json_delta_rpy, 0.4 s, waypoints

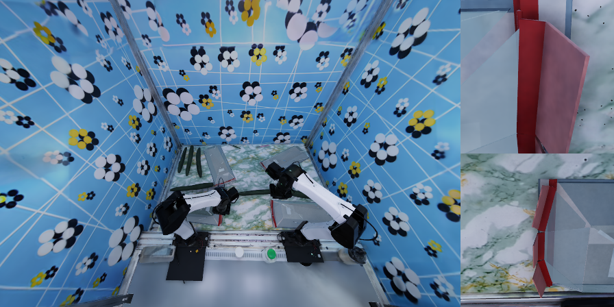R 172 -178 180, 2 2 -100, -6 -100 -2, 29. L 143 136 25, 2 9 -100, -13 -99 -9, 13. Camera -135 45 915, 65 3 -76, 1 -100 -4

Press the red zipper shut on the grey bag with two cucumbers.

{"right": {"position": {"x": -0.1, "y": 0.0, "z": 0.1}, "rotation": {"roll": 0.0, "pitch": 0.1, "yaw": 0.0}, "grip": 0.29}, "left": {"position": {"x": 25.9, "y": 3.0, "z": 46.5}, "rotation": {"roll": -1.2, "pitch": -0.5, "yaw": -0.5}, "grip": 0.06}}
